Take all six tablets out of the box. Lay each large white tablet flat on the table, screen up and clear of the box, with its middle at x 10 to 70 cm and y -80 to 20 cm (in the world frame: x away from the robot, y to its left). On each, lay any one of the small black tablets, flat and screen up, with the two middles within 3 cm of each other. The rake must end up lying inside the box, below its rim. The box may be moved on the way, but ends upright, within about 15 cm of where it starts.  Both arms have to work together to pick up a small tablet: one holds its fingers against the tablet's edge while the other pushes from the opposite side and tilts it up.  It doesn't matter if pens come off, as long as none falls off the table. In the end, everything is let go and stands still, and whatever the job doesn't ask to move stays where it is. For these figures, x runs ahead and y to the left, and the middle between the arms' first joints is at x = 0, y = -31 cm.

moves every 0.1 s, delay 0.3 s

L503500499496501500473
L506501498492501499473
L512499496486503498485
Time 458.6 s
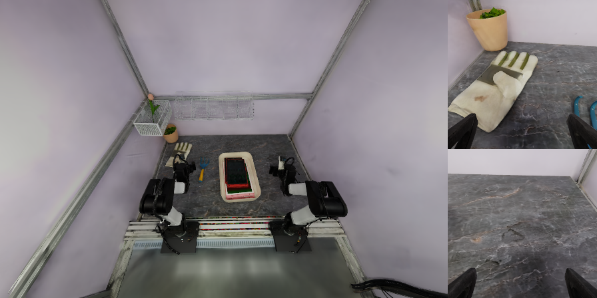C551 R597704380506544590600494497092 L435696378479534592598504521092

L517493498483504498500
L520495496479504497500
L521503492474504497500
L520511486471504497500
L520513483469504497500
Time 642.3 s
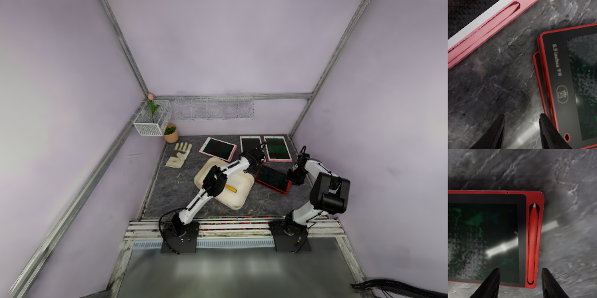C551 R611714345494600501589506454044 L559713369533592523577489437034

L499500499
L500498500
L500497500
L500497500
L500497500
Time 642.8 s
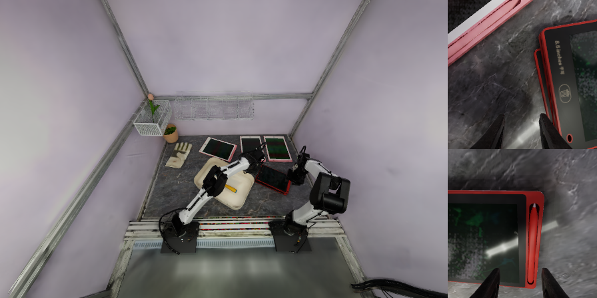C551 R611714345494600501589506454044 L558714368532592523577489437034

L500497500
L500497500
L500497500
L500497500
L500497500
L500497500
L500497500
L503501502500500500465
L505506504500499500465
R503508501 L507510506500499500486
R505515502501499501500 L508519507
R504519502 L504527503498500503500
R504518502 L499530499497500504500
R503513503 L496527496496500504500
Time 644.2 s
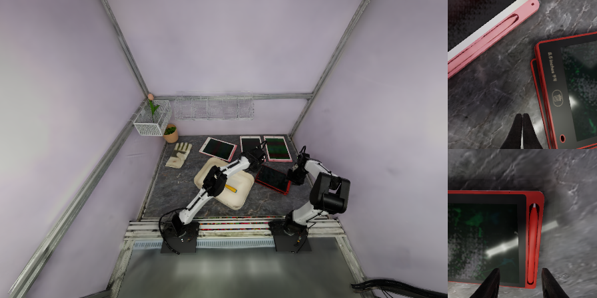C551 R612716345494600500589506454044 L561712371535590525576488437000

R503510503501499500500 L496523497497500503500
R493507508502499503500 L495527495496500505500
R483504514504499505500 L493532494495500506500
R479502516504496505500 L491538491493500507500
R477502516504492504500 L490543488492500508500
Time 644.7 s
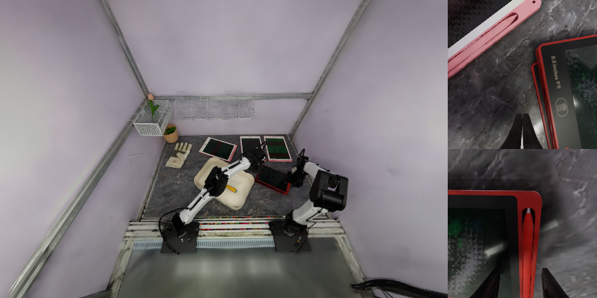C551 R612720344493600499589506454044 L561715371534591524577489437000

R479502513503487503500 L489544485492501508500
R480502512502483503500 L489545483491501509500
R489502507503484507500 L488545484491501509500
R496502502504487512500 L488544484491501509500
R499503500503491511500 L488544484491501509500
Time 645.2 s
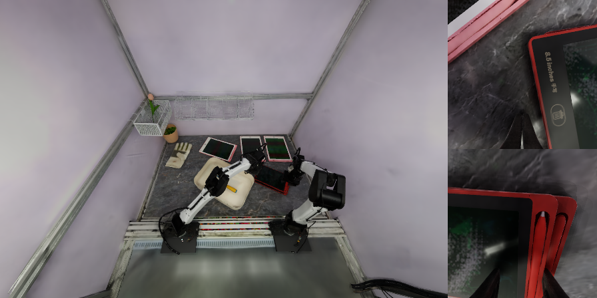C551 R606720347491600501592508463044 L560718370531593522577489437000

R498504500502494509500 L488544485492501509500
R494504502501495506500 L490544483491501508500
R491503505502496505500 L492544482491502508500
R488502507502497506500 L494543481491502507500
R485501510503497507500 L496542479491503506500
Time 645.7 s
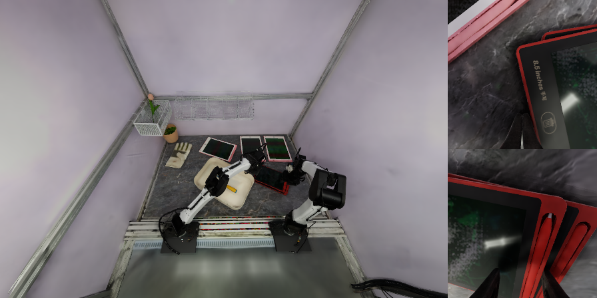C551 R605720348483598503595517473045 L560718370531593522577489437000

R483500512504497508500 L498542478491503506500
R481500514505497508500 L500542477490504505500
R481499514505497508500 L500542477490504505500
R482498515506497508500 L500541477490504505500
R482495515506497508500 L500542477490503505500
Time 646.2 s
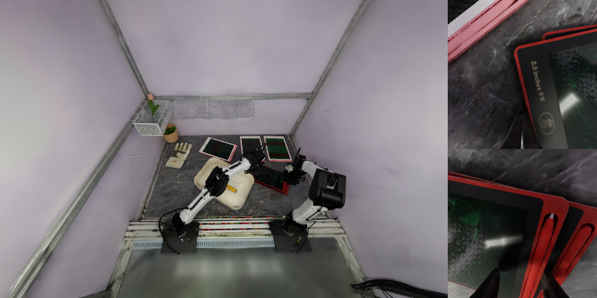C551 R604719348482598504595519473045 L560718370531593522577489437000

R482493515506497508500 L500541477490503505500
R482491515506497508500 L500541477490504505500
R482488516506497508500 L500541477491504505500
R483486516506497507500 L500541477491504505500
R484484516506497507500 L500542477490504505500
R484482516507497507500 L500542477490503505500
R484481515507497507500 L500542477490503505500
R484482515507497507500 L500541477490504505500
R484483516507497507500 L500541477491504505500
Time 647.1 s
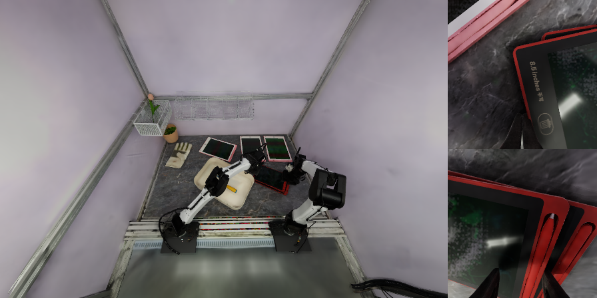C551 R604718348482598503594518473045 L560718370531592522577489437000

R484484516508497507500 L500542477491504505500
R484485516508497507500 L500542477490504505500
R484486516508497507500 L500542477490504505500
R484486516508497507500 L500541477491504505500
R485487516508497506500 L500541477490504505500
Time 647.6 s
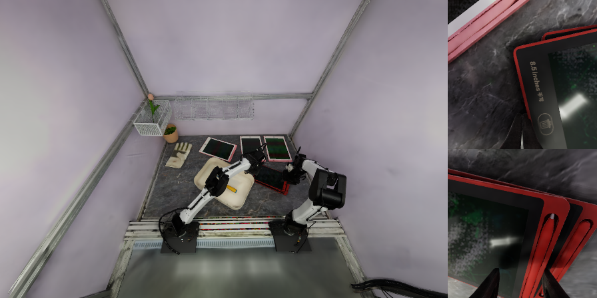C551 R604717348481598502594519473045 L560718370531592522577489437000

R485488516508497506500 L500542477490504505500
R485488516508497506500 L500542477490504505500
R485487516508497507500 L500541477490504505500
R485488516508497507500 L500541477490504505500
R484484520515498505500 L500542477490504505500
R482481523521498503500 L500541477491504505500
R481479521526499502500 L500541477491504505500
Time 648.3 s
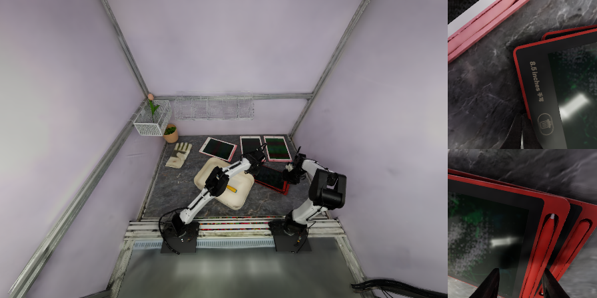C551 R604717348482598502595518473045 L560718370531593522577489437000

R481480520528498502500 L500542477490504505500
R481482520529498502500 L500542476490504505500
R482482521529497502500 L501542476490504505500
R482481521529497502500 L501541476490504505500
R483480522530497502500 L501541476490504505500
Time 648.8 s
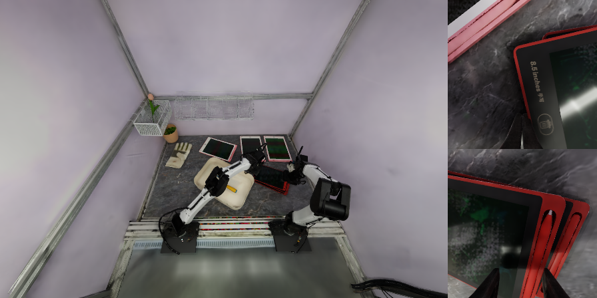C551 R604713348488597520595517474045 L560718370531593522577489437000

R483479522530496502500 L501541476490504504500
R483479522530496501500 L501541476490504504500
R483478522530496501500 L502542476490504504500
R483478521530496501500 L502542476490504504500
R484477522527499501500 L502542476490504504500
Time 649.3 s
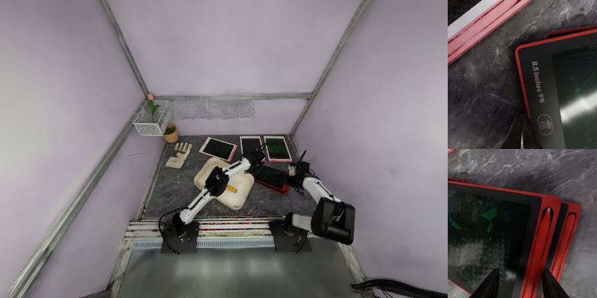C551 R603711348496589545596517476045 L559718370530593522577490438000

R484476523524503501500 L502542476490504504500
R484475525519509503500 L502542476490504504500
R484474525515514505500 L502541476490505504500
R483475525512517507500 L503542474490505504500
R482474525511519508500 L503541474490505504500
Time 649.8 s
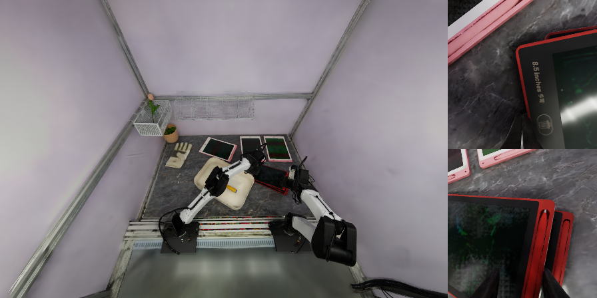C551 R602708350507580560594514470045 L559718371530593523578490438000

R481470525506513513500 L503541474490505504500
R480469522501507518500 L503541474490505504500
R478470519496501522500 L504541474490505504500
R477472515493497525500 L504541473490506504500
R479478512494493528500 L504541474490505504500
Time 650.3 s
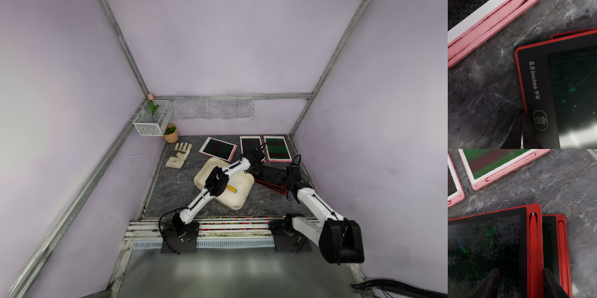C551 R601703353518580557586515451045 L559718371530593523578491439000

R481483508495491528500 L504541474490505504500
R483489505496489527500 L504541474490506504500
R484490505497487526500 L504541473490506504500
R485491506501486525500 L504541473490506504500
R485491508505486524500 L504541474490505504500
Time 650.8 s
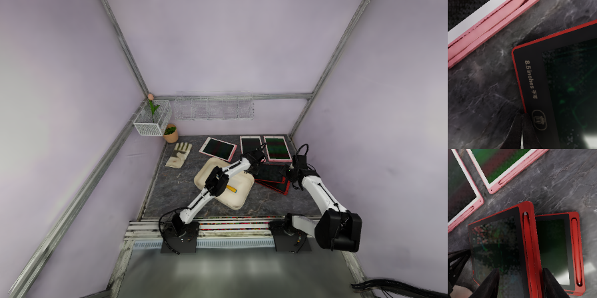C551 R598695356494588547579533449045 L559718371530593523578491439000

R485491510509487524500 L503541474490505504500
R485489512511488524500 L503541473490505504500
R486489513514491523500 L503541473490505504500
R489488514517494522500 L503541474490505504500
R491491511517496522500 L502541474489505504500
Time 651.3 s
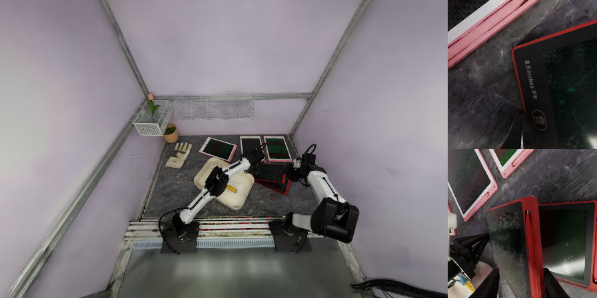C551 R594695356467583545573553456045 L559718371530593523578490438000

R493494509516497522500 L501541474490505505500
R495495508512498515500 L501541475490505505500
R497493508510498509500 L500541475490505505500
R499492507507499505500 L500541475490505505500
R501495506506500503500 L500541475490505505500
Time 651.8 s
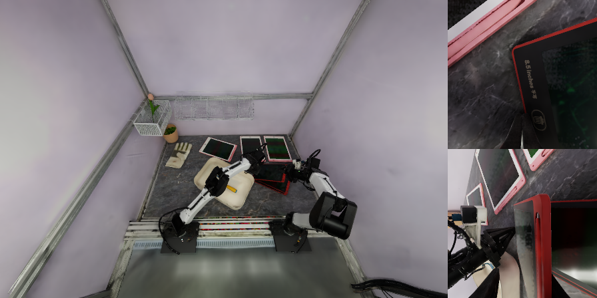C551 R590693358446564554556576467045 L560718371531592523578490438000

R502497504504500502500 L500541475490505505500
R502499504503500501500 L499541475490505505500
R502499503 L499541475490505505500
R502500502 L499541475490504505500
L498541476490504505500
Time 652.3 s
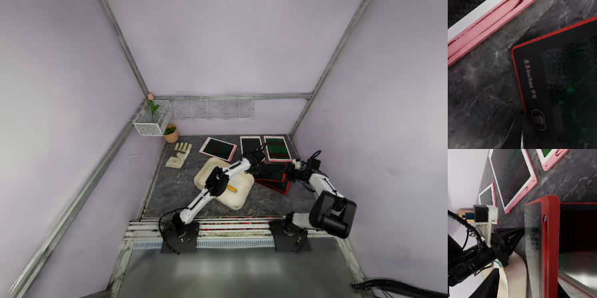C551 R590691360443560556554579471045 L560718370531592523578489438000

L498541476490504506500
L497541476490504506500
L497541476490504506500
R502504498500500500460 L495530486493502505500
R504507497500500500460 L492519496497500504500
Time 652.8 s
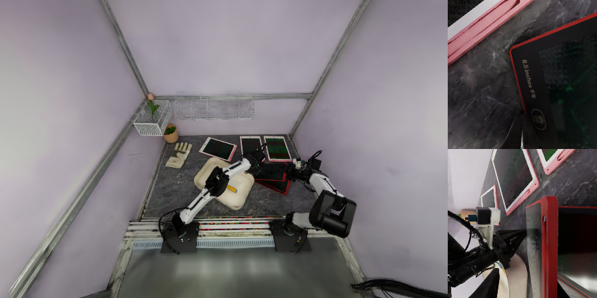C551 R590691360443559557554579471045 L561718370532592523577489437000

R503506498500500500477 L492518497497500504500
R502505498500499501495 L496504498498500502500
R501506498 L499490500499500500500
R502506498 L500485501500500500500
R501506497 L498471499501500499500
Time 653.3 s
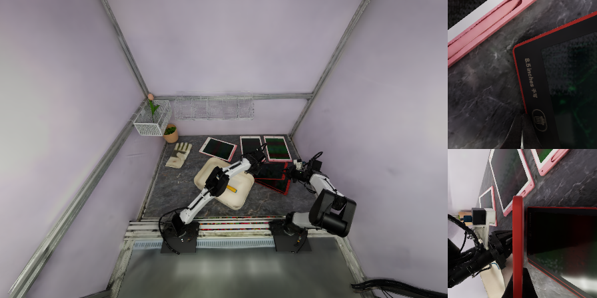C551 R592693360444560558554579471005 L560718371531592523577490438000

R501506497 L495460498502500498500
R501506497 L492464498
R502498501503501503496 L493461501503499497500
R504491505507501507496 L495464504504499497500
R510484515511506510496 L495470504503499497500
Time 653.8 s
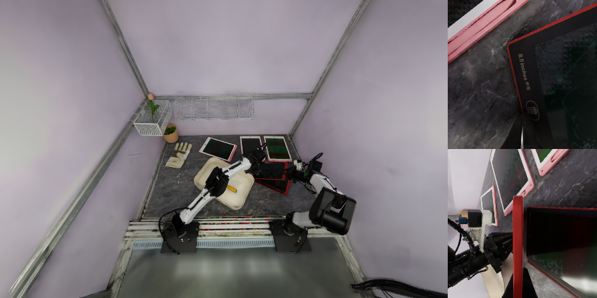C551 R592694360443558558553580472005 L560715368531593521577489437000

R515476525516510513496 L495474503503499498500
R514476527515512511496 L494476503
R513478527513513508496 L495475504503499498500
R513478528511513506496 L496475504503499498500
R513477529511513504496 L495479503
